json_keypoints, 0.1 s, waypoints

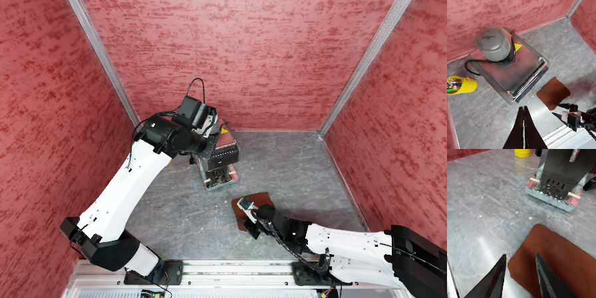R 184 -26 80, 48 58 -66, 80 -60 5, 40. L 328 108 346, 53 -27 -80, -43 -90 2, 0. Camera -53 59 798, 64 0 -77, 0 -100 1
{"right": {"points": [126.1, -95.7, 158.3, 160.1, -7.9, 78.1, 207.8, -44.1, 81.0]}, "left": {"points": [263.5, 141.1, 442.3, 323.2, 99.2, 346.5, 331.9, 117.2, 346.1]}}

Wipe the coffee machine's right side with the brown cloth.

{"right": {"points": [125.7, -84.7, 157.4, 177.7, -4.9, 78.6, 216.9, -49.6, 81.7]}, "left": {"points": [296.8, 151.2, 448.2, 358.5, 110.6, 353.1, 367.0, 128.6, 353.0]}}
